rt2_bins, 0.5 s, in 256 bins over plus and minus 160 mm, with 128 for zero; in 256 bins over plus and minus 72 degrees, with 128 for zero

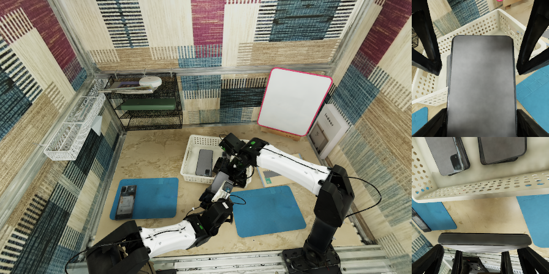R 300 -25 159, 9 35 -93, -46 -82 -35, 91. L 258 8 130, 83 -31 -46, -48 -81 -33, 76. Camera -72 88 879, 65 -7 -76, -14 -99 -2

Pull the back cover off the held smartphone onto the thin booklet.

0 128 126 129 127 128 128 0 128 128 128 128 128 128 90
